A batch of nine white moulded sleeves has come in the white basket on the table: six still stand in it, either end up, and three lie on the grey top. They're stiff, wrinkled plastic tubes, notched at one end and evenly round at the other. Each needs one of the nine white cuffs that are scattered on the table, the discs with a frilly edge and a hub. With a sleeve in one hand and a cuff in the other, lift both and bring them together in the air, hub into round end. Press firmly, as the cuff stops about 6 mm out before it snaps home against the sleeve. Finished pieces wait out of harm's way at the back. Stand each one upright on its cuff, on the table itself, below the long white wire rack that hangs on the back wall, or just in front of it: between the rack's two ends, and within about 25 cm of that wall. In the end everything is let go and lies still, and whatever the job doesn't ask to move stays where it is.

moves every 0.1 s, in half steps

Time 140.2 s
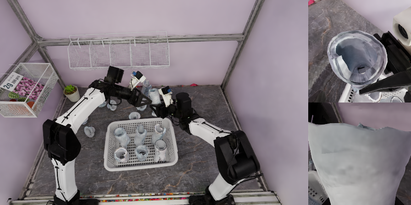C549 R499662388426530560566523571055 L491650385585550514539455420088

L496506498
hold
hold
hold
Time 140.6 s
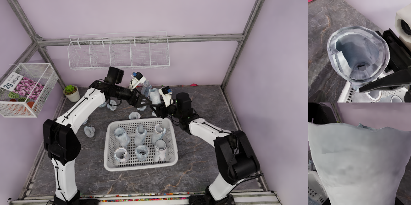C549 R499662388426530560567522571055 L491651384585551513540455420088

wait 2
L498500508498494504500
L496502514495486507500
L504500523493478508500
L512496530494472510500
L529494532496478505500
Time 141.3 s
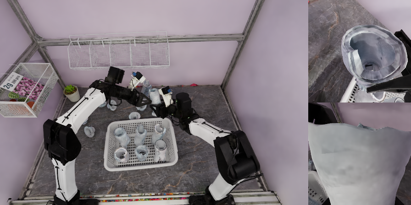C549 R499662388426530560567522571055 L491653387581556519548455425088

L544496528498486501500
L541500523500492500500
L535502521502494499500
L530496520503496498500
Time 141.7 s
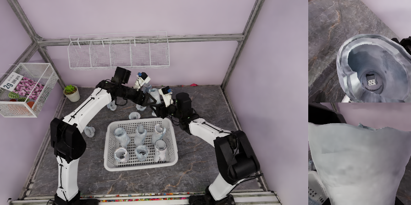C549 R499662388426530560567522571055 L496655388579558519552454428088

L529490518504496495500
L529488518506498494500
L528490516506498494500
L522488515506498494500
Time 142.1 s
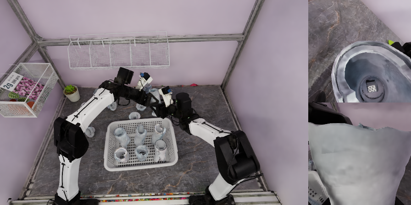C549 R499662388426530560567522571055 L498656389579558519551454428088

L524488514504498495500
L526488513504498495500
L525488511505498497500
L519490510
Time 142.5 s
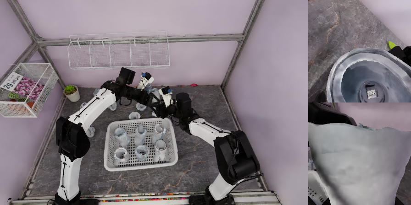C549 R499662388426530560567522571055 L500657390579558520551454428088

L514488508
L514488508
L514488508
L514488508504500495460
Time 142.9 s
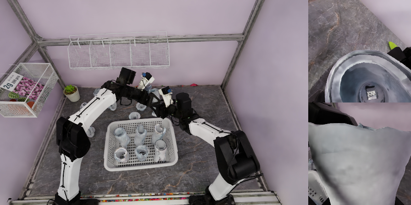C549 R499662388426530560567522571055 L501657390579558520552455427080

L511488507502500496460
L506490506502500496460
L500494509503498498460
L498494508503498498460
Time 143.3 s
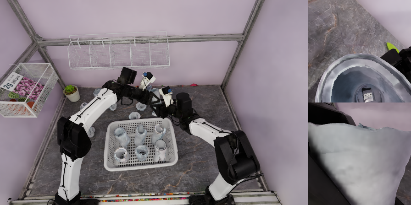C549 R499662388426530560567522571055 L502656389580557519550454427058

L498496508502498499460
L499496507
L499494507
L499496507
L499496507
L500496504
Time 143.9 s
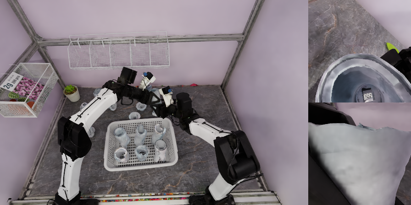C549 R500662388426530561567522571055 L502656390580556519550454427058

L500496504
R496500498 L502496503
R496500498 L501494502
R496500498 L501496502
R496500498 L499496503
R496500498 L501496502
R496500498 L501496502
R496500498 L501496502
R496500498 L499496503
R496502498
R496502498
R496502498
R498504497
R498504497498498501535
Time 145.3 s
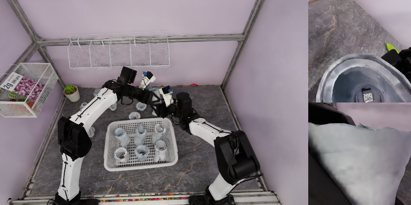C549 R500662388426529561567522571057 L502655390580556520550454427058

R498504497498500501535
R498504497498500501530
R514504508 L500504488
R515504510 L500504488
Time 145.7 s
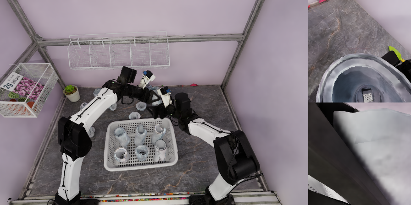C549 R497662387424529559565523573089 L502655392580556523552455428058

R514504508 L500504488
R514504508 L500504488
R510504506 L500504488
R508506502499502498500 L500504488
R517502493 L500502491500502500490
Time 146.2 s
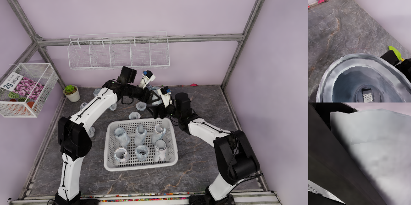C549 R498662387425529559565523572089 L502655392580556522552455427058

R527498482497500499500 L498502497
R544486464495502503500 L495498503504494502490
R556470450496504509500 L492494509509486504490
R550464451499504510500 L493492511511484503490
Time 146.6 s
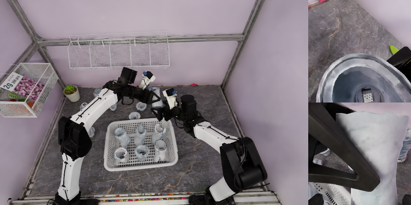C549 R505660382425529560566526570089 L502658392579557523553456427058

R541466451492506518500 L480478514517472506490
R534474451481508527500 L473450513527462508490
R530482451468508532500 L456430516534456508490
R524476454461506533500 L442420524541452507490
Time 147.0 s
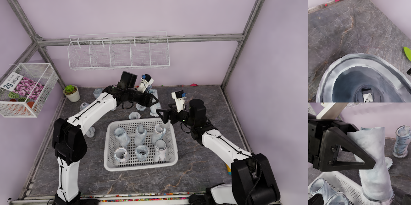C549 R510655375425525561565540564089 L498659392571560537564465432058

R516472463458504531500 L424424536541450507490
R513476465452500529500 L415436544537446509490
R511478471450500529500 L408442548537446509490
R509468474451500528500 L405444547537444509490
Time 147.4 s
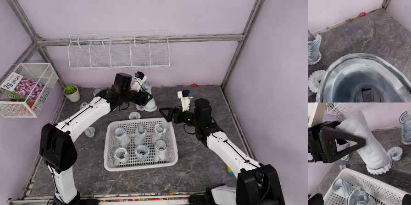C549 R513652370422526557559562552089 L489654395559557558578479441058

R507458475455500526500 L399440548539446508490
R507456475455498526500 L395432550541446507490
R506460478456498523500 L393432554541450504490
R504468479457498522500 L389438556541454504490
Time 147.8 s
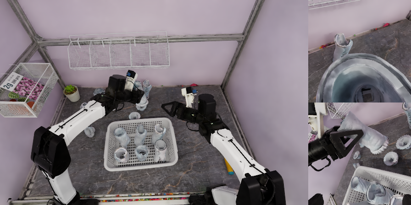C549 R514646368419528551550579536089 L477652401543551575589491455058

R501476481464498518500 L406444549536462503490
R502476483466498517500 L409454550533468502490
R505472484468498516500 L413460549533472502490
R505468488471498514500 L418466546531476501490
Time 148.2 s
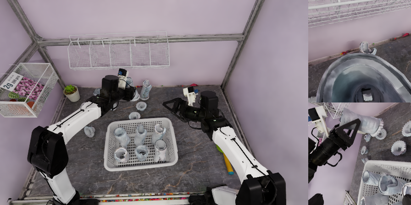C549 R514643366416529546543588521089 L465652408532543584594497466058

R503470489471498514500 L423484551526478501490
R502474487468498513500 L432500555522482499490
R503480489468498513500 L443518553520486498490
R502482492470498512500 L456552552512490500490
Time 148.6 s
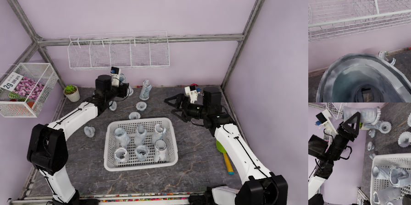C549 R515639364414530542536593509089 L456653416526536590596499472058

R503482494473498513500 L468572548507492501490
R504480495475500512500 L478574547506494499490
R504480500484500509500 L485572543504496500490
R504480502491500505500 L489568541503496498490
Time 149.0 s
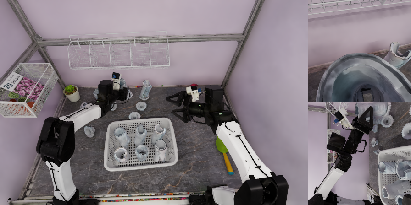C549 R516637364413529540531595499089 L454668422525538589596500473058

R503482505 L490566540
R501488506 L493562548502496499490
R501490506 L491554558503494501490
R502494503 L493534568504494500490
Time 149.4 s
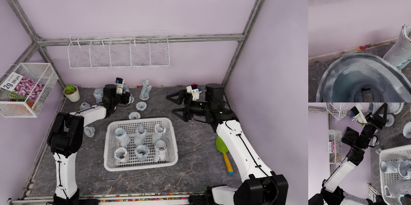C549 R516636364413529539531595497089 L454682428526542587596499472058

R502494503 L493518573506494499490
R502492503 L493508573509494500490
R500492504 L492510567506494499490
R499492503 L490512547504494500490
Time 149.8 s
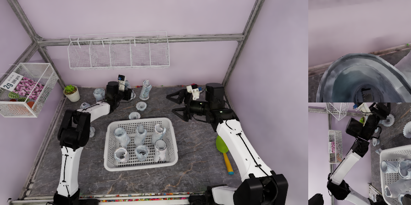C549 R516635364413529539530595497089 L456685439526539588596499472058

L489518534503494501490
L488518527503492501490
L488518523504492500490
L485518518504492500490
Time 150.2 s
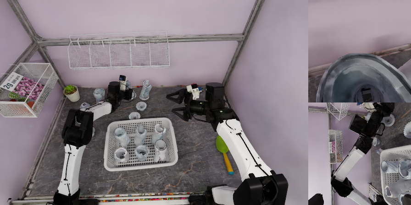C549 R516635364413529539530595497089 L456689441526540588596500472058

L485510513504492500490
L485506513506492499490
L485504513506492499490
L484506512506492499490
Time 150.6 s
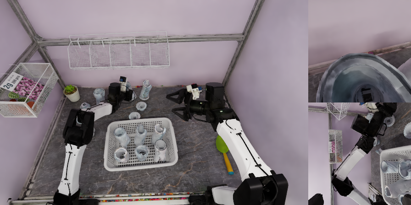C549 R516635364413529539531595497089 L456691442526540588596500472058

L484512512504492500490
L484510509504492500490
L483508507504492500490
L483504507504492500527
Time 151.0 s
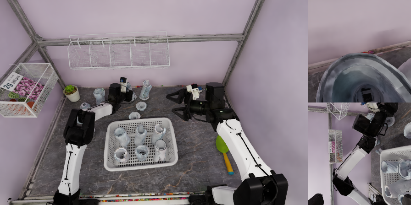C549 R516635364413529539531595497089 L456693442526540588596500472059

L483502507504492500527
L483504507503492501523
L482510505500492500500
L481512504498492501500
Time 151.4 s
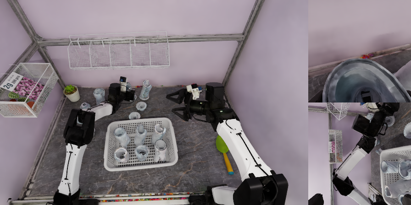C549 R516635364413529539531595497089 L456691442526538589596500472083

L483514503498494501500
L485514502
L489514501
L495514498
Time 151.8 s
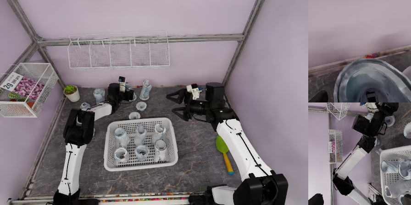C549 R516635364413529539531595497089 L454692443524538589597500474083

L501510497
L501506497
L502504496
L502504496
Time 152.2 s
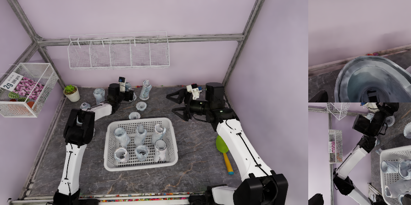C549 R516635364413529539531595497089 L454693443524538589597500474083

L503504498
hold
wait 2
L500488488502500499506
L498480476503500498506
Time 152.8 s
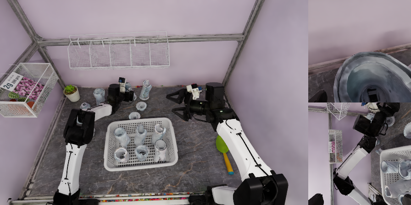C549 R516635364413529539531595497089 L454695442523540589597500474087

L493466451503500501500
L491430436505502502500
L494386444513504499500
L503360448517512506500
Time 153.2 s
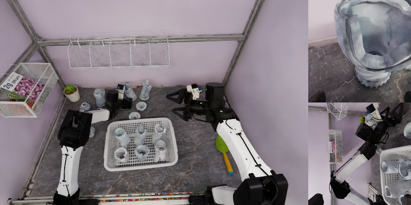C549 R516635364413529539531595497089 L451698431523547586597500474088

L510372444512522514500
L516398443505534525500
L525420447498542533500
L527430450494546538500
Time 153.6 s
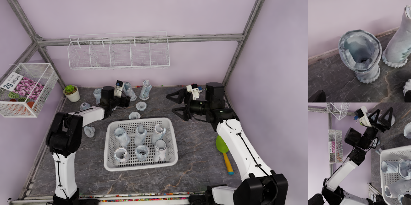C549 R516635364413529539531595497089 L452685424528547584592511463088

L524432449492546539500
L523422443493546536500
L520414434495546535500
L516416419491546533500
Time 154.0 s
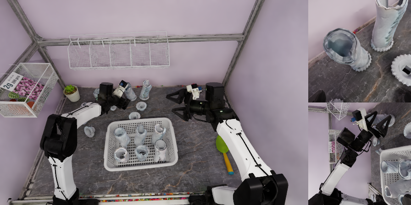C549 R516635364413529539531595497089 L454681417534558574580523445088

L514424411488544532500
L514436398485542529500
L513448389482538524500
L514456403483532519500
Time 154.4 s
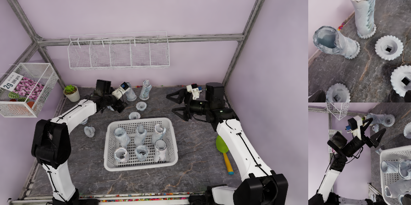C549 R516635364413529539531595497089 L454675405536569563567528431088

L512462399483528514500
L507470395481524511500
L506472389480524509500
L506478381477522504500
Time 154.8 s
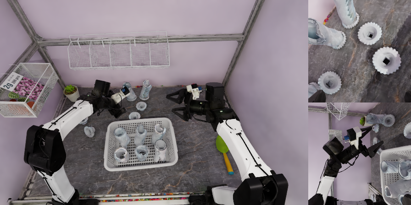C549 R516635364413529539531595497089 L454673393536576553559526423088

L507484379478520501500
L507490383477518499500
L507494383476516495500
L504496385474514491500
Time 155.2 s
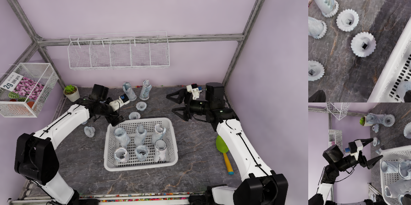C549 R516635364413529539531595497089 L454675379538582543554518418088

L503500388476512490500
L507492415482510492500
L506490425485510490500
L507488432486508492500
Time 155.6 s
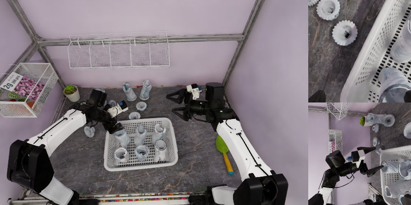C549 R516635364413529539531595497089 L453677369540585534552510415088

L505492428486508492500
L505488435489508493500
L506486441489508493500
L507484448491506492500
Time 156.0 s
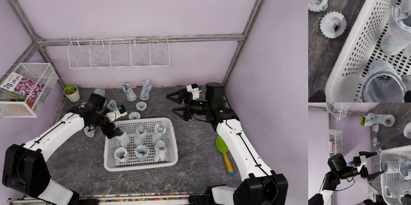C549 R516635364413529539531595497089 L452679363541586530552505414088

L507484452491506492500
L509484458493506492500
L507484459494506494500
L506484458494506494500
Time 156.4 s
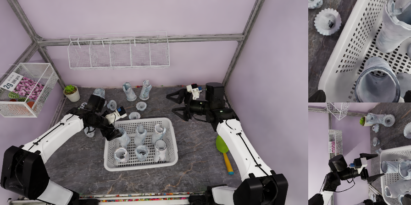C549 R516635364413529539531595497089 L452679360541587528551503414088

L505484456494506494500
L505482460496506493500
L508482466496506493500
L508482470496504493500
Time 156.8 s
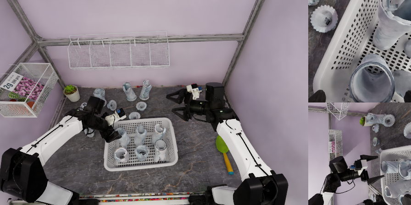C549 R516635364413529539531595497089 L452680358541587527551502414088

L508480473497504495500
L508482473497504495500
L508480473497504495500
L508484477497504495500
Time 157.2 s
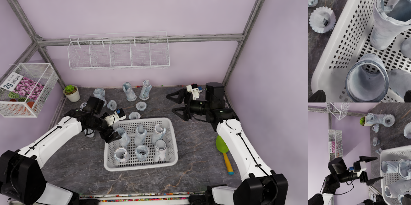C549 R516635364413529539531595497089 L452678356543586527550502413088

L505490484497502495500
L502500492
hold
hold
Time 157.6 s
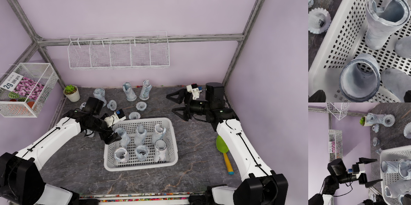C549 R516635364413529539531595497089 L453677354545586525549500413088

hold
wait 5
L501496511509500500500
L502492520515500498500
L505500520519500496500
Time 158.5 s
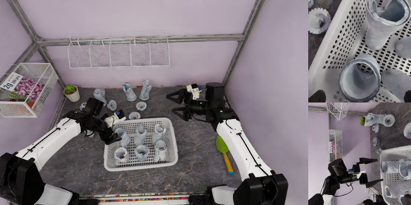C549 R516635364413529539531595497089 L453678355545585526549501413088

L505508520520500495500
L512524516508500498500
L516530516497498499500
L517526518494498501500
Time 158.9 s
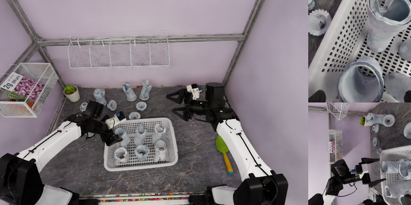C549 R516635364413529539531595497089 L454682355546584528550502413088

L516532516494500501500
L514526517496500500500
L514520520
L514520517
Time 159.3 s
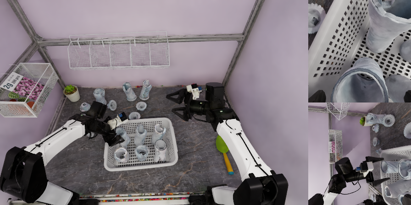C549 R516635364413529539531595497089 L455686356545585525550499413088

L515518514
L512520509498502501500
L508526507
L506526503
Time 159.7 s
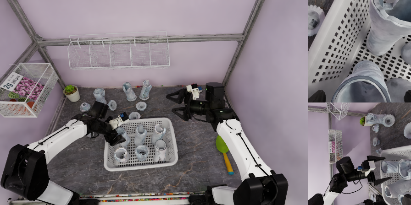C549 R516635364413529539531595497089 L456687357546585525550499413088

L505522502
L505516502497502502500
L504514502
L505512504
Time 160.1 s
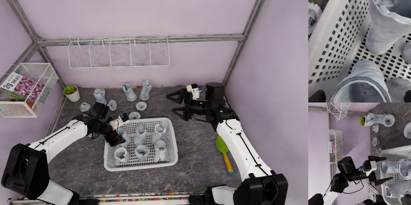C549 R516635364413529539531595497089 L456688356546586524550498413088

L505512504499502503460
L505510504499502503460
L505510504499502503460
L505510504499502503460
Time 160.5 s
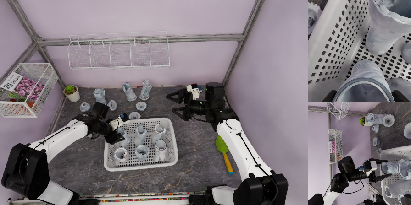C549 R516635364413529539531595497089 L456688356546586524550498413059

L504510502499500503460
L502510503499500503460
L501510502
L500510500
L500510500
L498510501
L498510501
L498510501
L498510501
L498510501
L498510501
L498510501
L498510501
L498510501
L498510501
L493500488493500504490
R500500500498502501500 L489490476485500506490
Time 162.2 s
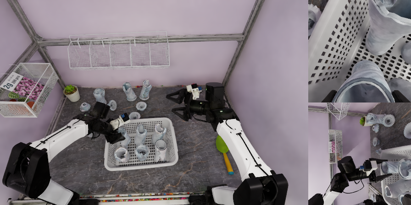C549 R516635364413529539531595497089 L457688357546586524549498413059

R501498497497502502500 L486462471483500507490
R500496496495502503500 L483434466483500507490
R499496494495502503500 L483416470490500506490
R499494494495502503500 L486402483499498503490
